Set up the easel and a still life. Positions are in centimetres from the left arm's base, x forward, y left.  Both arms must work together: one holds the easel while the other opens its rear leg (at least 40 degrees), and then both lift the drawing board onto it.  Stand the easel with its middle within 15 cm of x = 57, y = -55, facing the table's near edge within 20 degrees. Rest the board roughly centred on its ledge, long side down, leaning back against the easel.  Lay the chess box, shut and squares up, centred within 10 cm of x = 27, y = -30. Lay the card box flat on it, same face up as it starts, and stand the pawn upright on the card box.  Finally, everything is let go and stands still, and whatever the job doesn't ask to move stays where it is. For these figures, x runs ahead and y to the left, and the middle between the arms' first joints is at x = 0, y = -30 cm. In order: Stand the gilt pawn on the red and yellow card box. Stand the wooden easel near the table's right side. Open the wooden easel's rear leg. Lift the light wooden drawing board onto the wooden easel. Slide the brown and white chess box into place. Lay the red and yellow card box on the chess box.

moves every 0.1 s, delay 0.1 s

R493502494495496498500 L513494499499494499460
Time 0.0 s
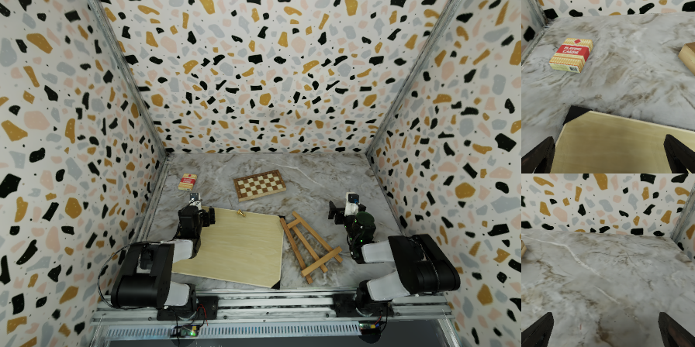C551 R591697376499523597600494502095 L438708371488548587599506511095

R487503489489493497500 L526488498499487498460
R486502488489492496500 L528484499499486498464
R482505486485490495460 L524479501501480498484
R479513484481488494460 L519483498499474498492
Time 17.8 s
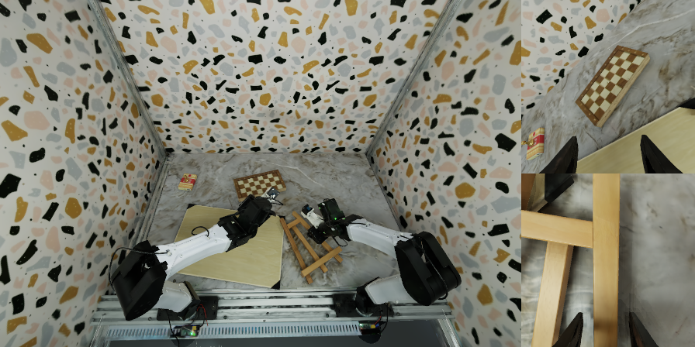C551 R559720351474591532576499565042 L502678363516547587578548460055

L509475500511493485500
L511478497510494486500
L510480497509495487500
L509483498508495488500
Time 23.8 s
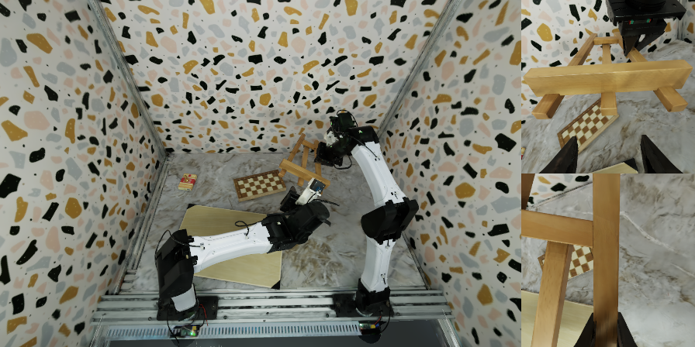C551 R560662400473588540594533490018 L536653357518530594589536472055

R501495500 L501501504500497501500
R501496499 L502501504
R501496498 L502501504
R500496498 L501501503
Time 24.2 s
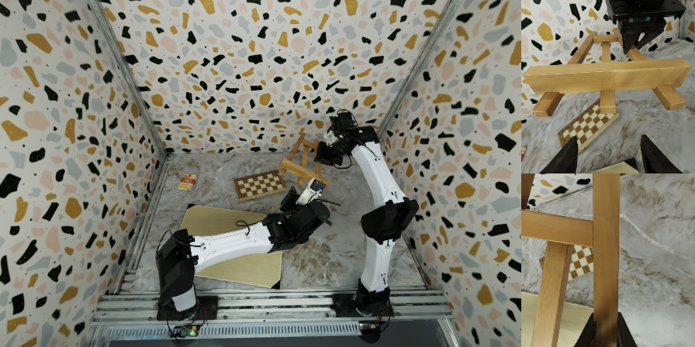C551 R560662401473587541594533490018 L536654358517530594589536473055

R500497498
hold
L500498501
R500503500
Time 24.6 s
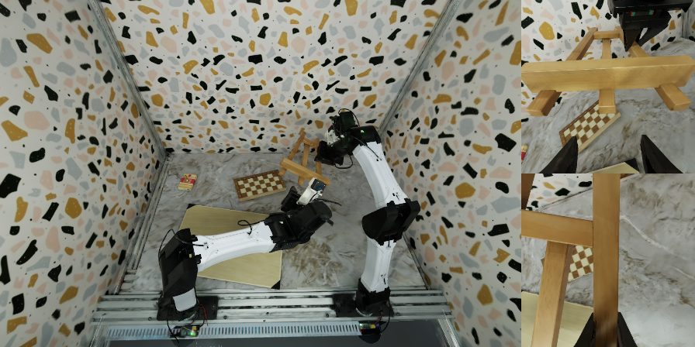C551 R560660400473587542594534491018 L536654358515530594589537474055

R500503500
R500503500
R500503500
R500503500
R500503500
R500503500
R500503500
R500503500
R500502500
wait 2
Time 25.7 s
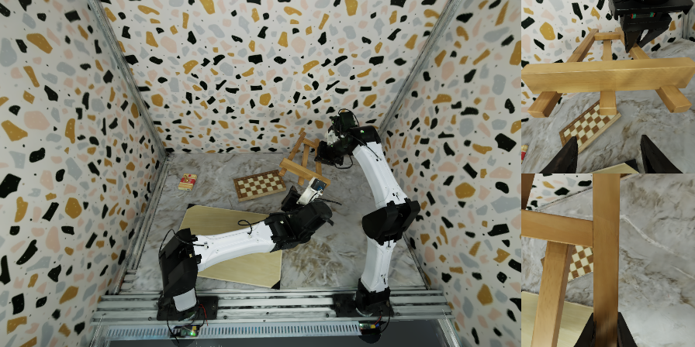C551 R560660400473587542594534491018 L536654358515530594589537474055

hold
L503501510501500498500
L505501520502500497500
L507502525502501497500
L508501526502501497500
L509498523502502497500
L511497521502503497500
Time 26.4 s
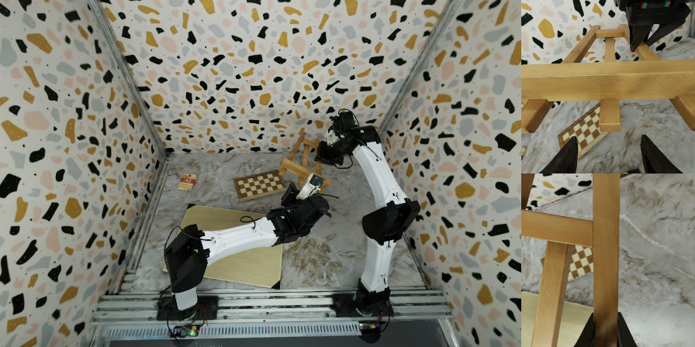C551 R560660400473587542594534491018 L537657366513529595590537476055

L508496515501503497500
L506496508501503498500
L505494503501503498460
L505494501501503498460
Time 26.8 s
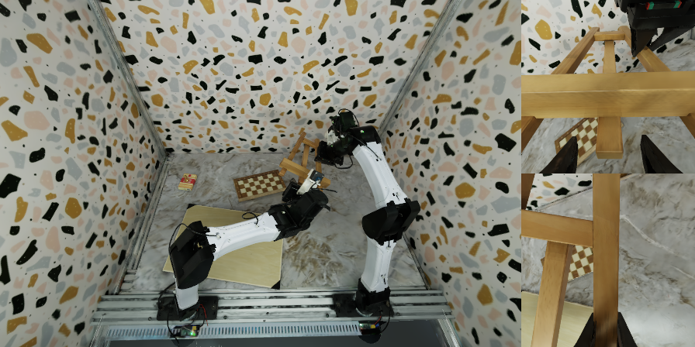C551 R560660400473587542594534491018 L538658369514529595590536476036

L505494501501502498472
L505494501501502498490
L504494501501502498490
L504494501501502498490
